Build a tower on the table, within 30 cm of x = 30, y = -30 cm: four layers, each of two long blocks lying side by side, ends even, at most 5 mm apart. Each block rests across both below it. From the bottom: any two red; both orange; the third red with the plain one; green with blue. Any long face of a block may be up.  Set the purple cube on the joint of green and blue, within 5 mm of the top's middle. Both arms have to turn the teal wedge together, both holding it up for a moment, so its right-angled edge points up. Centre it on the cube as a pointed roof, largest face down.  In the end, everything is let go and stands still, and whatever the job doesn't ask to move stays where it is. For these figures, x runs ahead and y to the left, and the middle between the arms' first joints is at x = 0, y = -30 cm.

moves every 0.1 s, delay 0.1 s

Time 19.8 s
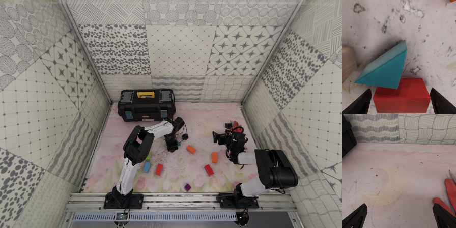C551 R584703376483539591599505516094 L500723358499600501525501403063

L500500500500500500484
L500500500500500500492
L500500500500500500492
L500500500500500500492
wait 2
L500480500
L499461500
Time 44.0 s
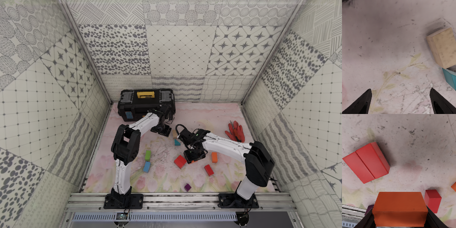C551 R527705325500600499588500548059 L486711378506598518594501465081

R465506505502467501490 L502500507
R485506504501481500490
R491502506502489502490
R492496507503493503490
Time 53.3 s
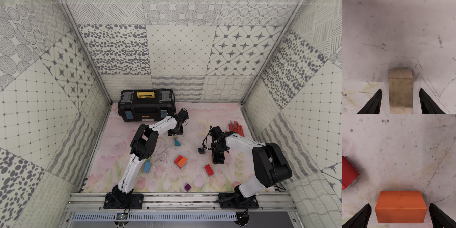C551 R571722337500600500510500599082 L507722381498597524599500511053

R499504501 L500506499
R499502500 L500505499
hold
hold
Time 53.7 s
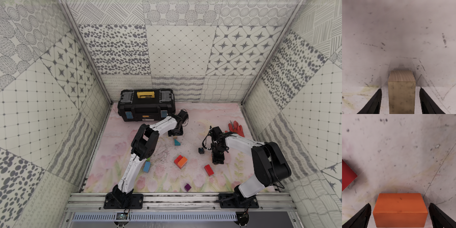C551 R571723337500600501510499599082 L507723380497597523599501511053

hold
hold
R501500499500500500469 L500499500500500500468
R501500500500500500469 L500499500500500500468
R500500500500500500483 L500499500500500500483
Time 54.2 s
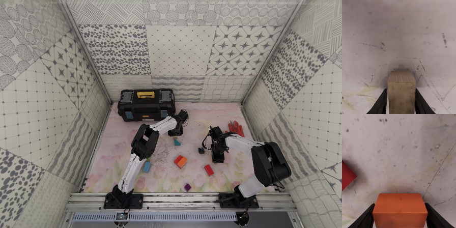C551 R571723337500600500510500599060 L507723381497597524599500511029

R500500500500500500492 L500499500500500500492
R500500500500500500492 L500500500500500500492
R500500500500500500492 L500499500500500500492
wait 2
R500486500 L500480500
R500472500 L500460500
R490461500500503500490 L497450501500504500490
R478453502502506501490 L493447500500509500490
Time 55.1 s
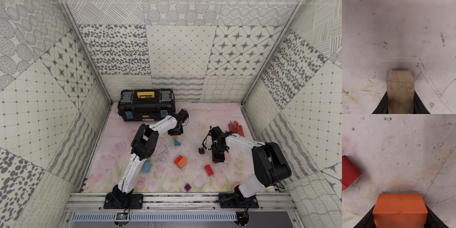C551 R569717337500600500511500599060 L507717381497597523600501510029

R455457499502513501490 L476454493498520501490
R440464493500521500490 L463455488497531501490
R428471491498529500490 L453458489497539501490
R425478492497536499490 L451465490497544501490
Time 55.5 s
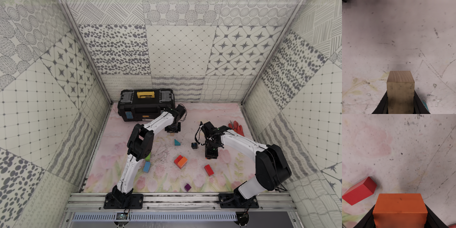C551 R551707337498600503519498598060 L498709379499598519599503489029

R425483493497541499490 L456474489496549501490
R424484493498543499490 L460482486495552501490
R428487494499540499490 L460484484495552500490
R430490496499537500490 L460483483495551499490
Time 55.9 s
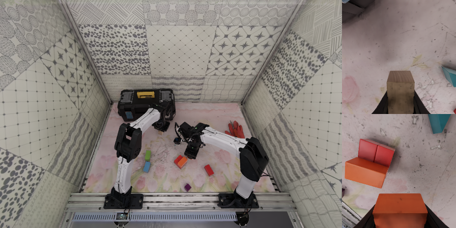C551 R521703336499600501553499585060 L479706377502599510583504445029

R452500496499529499490 L461481484496547499490
R470508497499522499490 L463481485497543498490
R490509498499515498490 L473483486498535498490
R495505501500509499490 L481485486499527497490
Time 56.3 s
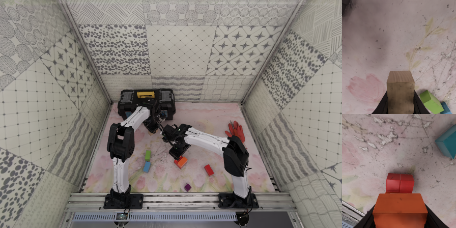C551 R512706334500600500567500574060 L466705376504600504561501421029

R496500504502505500490 L492486489500518497490
R496497504502503501490 L499485491501512496490
R497497505502502501490 L504485494502508496490
R497497505 L505485495502505496490
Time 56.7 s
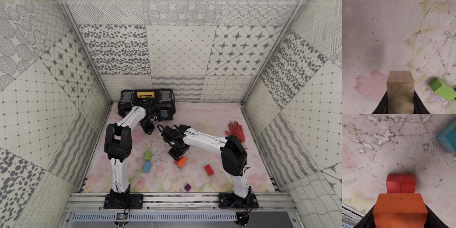C551 R512707333501600499570500572060 L463705374503600502550500414029

R497497505 L505485495502503496490
R496497505 L505485496502502496490
R496497504 L504487496501502496490
R497497504 L503492497500501497490
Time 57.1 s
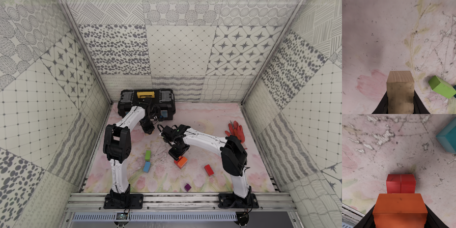C551 R511707334500600500570500571060 L464702373507600504548500412029

R498499504 L502498498
R499500503
hold
hold
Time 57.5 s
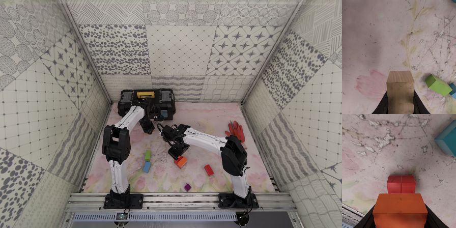C551 R511706334500600500571500571060 L465701373508600503548499412029

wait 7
R500506500
R500513500501500501490
R502520499
R505526496
R505522496
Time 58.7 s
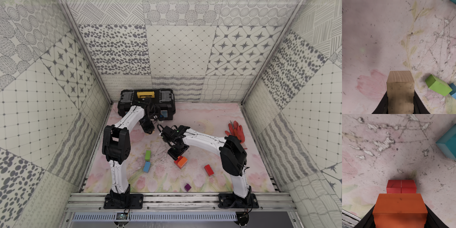C551 R511711334499600501571500571060 L465701373508600504548499412029

R504516496
R503510497
R505507496
R506505495
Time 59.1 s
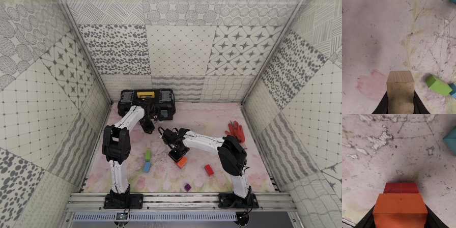C551 R511714334499600501571500571060 L465701373508600504548499412029

R506504494
R505502495
R505500495
R504499496
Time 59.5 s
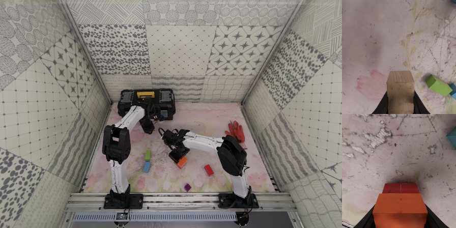C551 R512716333500600501571500571060 L465701373508600503548499412029

R504499496
R504499496
R504499496
R504499496
R503499496
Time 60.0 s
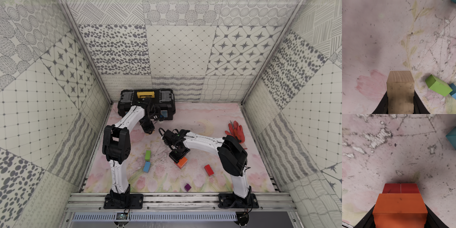C551 R512716333498600502571500571060 L465701373508600503548499412029

R503499497
R502499497
R502499498
R501499498
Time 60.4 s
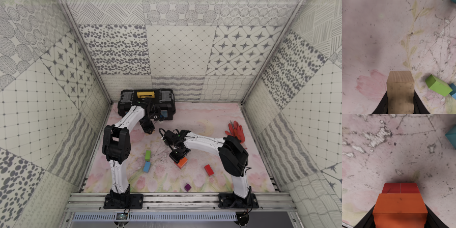C551 R512716333499600502571500571060 L465701373508600503548499412029

R501499498
R501499498
R501499498
hold
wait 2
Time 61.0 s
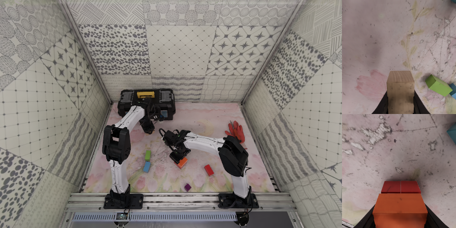C551 R513716332500600501571499571060 L465701373508600503548499412029

R498499501
R498499501
R499499501
R499499501501500501525
R499499501501500501525
R499499501501500501516
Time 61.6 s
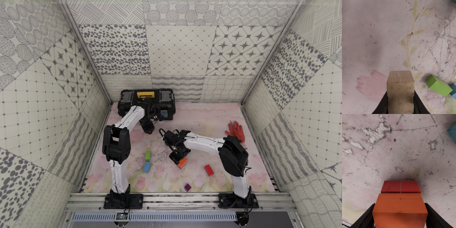C551 R513716332500600501571499571083 L465701373508600503548499412029

R498499502
R498500501
hold
R499486501
R499472501
R508464498501495500500
R518461495501489500500
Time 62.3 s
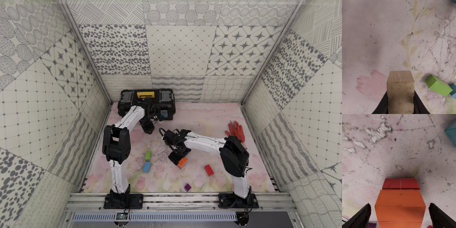C551 R513711333498600502571500571083 L465701373508600503548499412029

R542472486500475498500 L507498494500504500490
R561486481499462496500 L513496487500507499490
R574501477498452494500 L527493472500517498490
R573505480499445495500 L542490457500527496490
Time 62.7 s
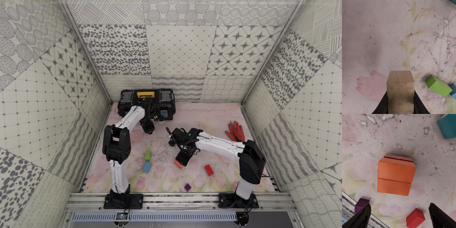C551 R528703326498600502549499587083 L467702371508600502544499410029

R567508482500441497500 L553485445500539494490
R562509484501439498500 L557481443501546491490
R555518486501443499500 L557483441500550490490
R550526488500447499500 L555487438499553491490
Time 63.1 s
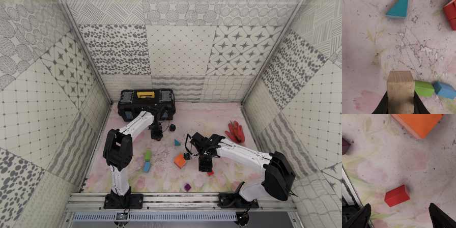C551 R550705319499600501499498600083 L486699357512599499503499400029

R533529493500459499500 L554489436498553491490
R518527498500469499500 L553490435497552492490
R504519504501479500500 L548493438497546492490
R500513506501488500500 L543495442497540493490
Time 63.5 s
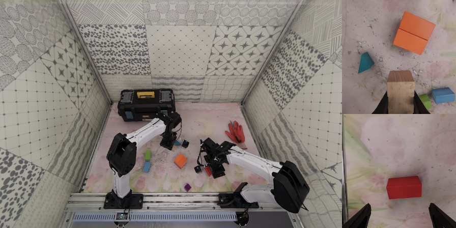C551 R559713315499600501467499594083 L505698339516598491451500413029

R500507505500493500500 L529502458497528494490
R502506503499496499500 L518508472497519496490
R503506501498498498500 L508510485497510497490
R504506499497498498500 L502512490496505499490
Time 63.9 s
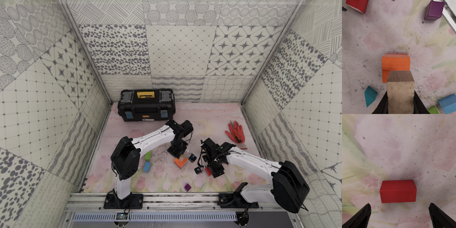C551 R558714317497600503463496593083 L514698330518598488432503427029

R504505498497499497500 L499510491496503499490
R504504498497499498500 L498507491496502499490
R503503498 L498505491496502499490
R502501499 L498503491496502499490
